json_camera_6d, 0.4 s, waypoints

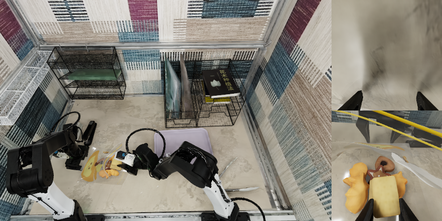R -218 253 900, -89 10 44, 16 -84 52, 33. L -426 264 941, -1 64 77, 12 -77 63, 70. Camera 909, -2 -63 -77
{"right": {"position": [-0.218, 0.253, 0.900], "rotation": [-0.416, -0.541, -0.731, 0.165, -0.835, 0.525], "gripper": 0.033}, "left": {"position": [-0.426, 0.264, 0.941], "rotation": [-0.993, -0.095, 0.066, 0.115, -0.766, 0.632], "gripper": 0.070}}

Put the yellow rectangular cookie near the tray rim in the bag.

{"right": {"position": [-0.221, 0.272, 0.923], "rotation": [-0.455, -0.547, -0.702, 0.178, -0.829, 0.530], "gripper": 0.000}, "left": {"position": [-0.426, 0.264, 0.941], "rotation": [-0.993, -0.097, 0.064, 0.115, -0.766, 0.632], "gripper": 0.070}}
